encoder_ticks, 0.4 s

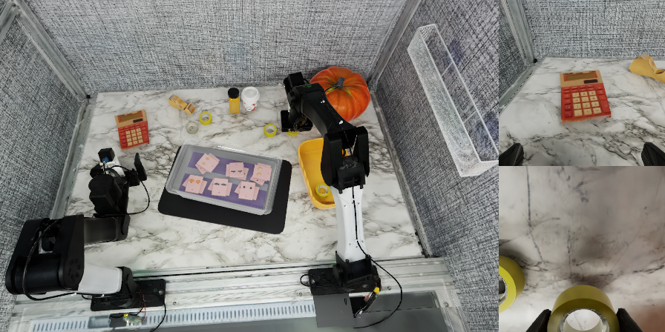R joints 11 137 118 -58 4 11, 511 -223 43, 23 -3 -97, -3 -100 2, 48. L joints 2 88 16 60 -5 1, 377 337 118, 97 13 -21, 13 -99 -4, 93. Camera -87 -25 889, 47 -3 -88, -6 -100 0
2168,3602,3394,1383,2091,2174,48,2073,3045,2227,2727,1986,2063,93

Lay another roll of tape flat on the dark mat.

2173,3607,3350,1440,2080,2171,41,2073,3045,2227,2727,1986,2063,93
